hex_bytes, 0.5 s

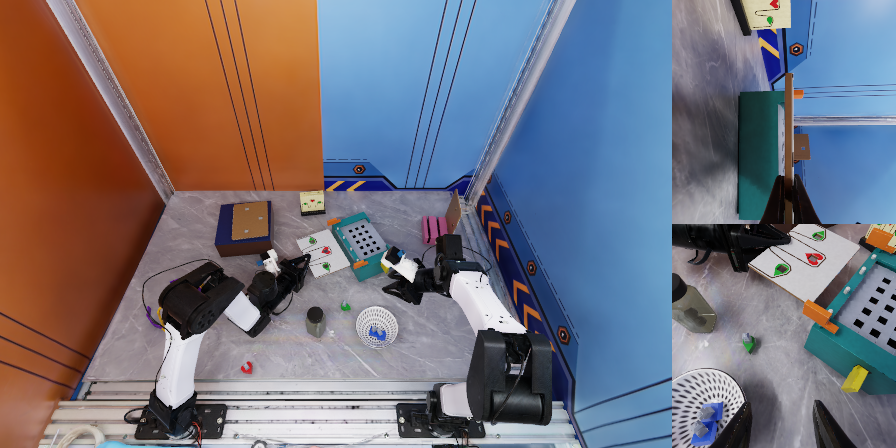R 146 747 434, -69 65 32, 42 -1 91, 43. L -87 791 541, 56 4 83, 6 -100 1, 5. Camera 879, 0 76 65, 100 0 0

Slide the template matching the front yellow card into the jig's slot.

8008008008068028048617CC8028438057DE7FDFFF
